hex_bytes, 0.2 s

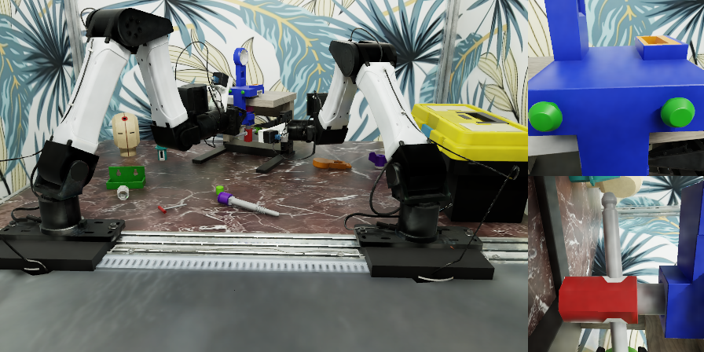R -12 263 1169, -92 7 39, -5 -100 6, 18. L -66 206 1106, 51 -4 86, 86 1 -51, 26. Camera 354, 0 32 95, 100 0 0

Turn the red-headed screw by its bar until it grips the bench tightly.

8067F97FF800800800D388007FD7FD800800800FFF
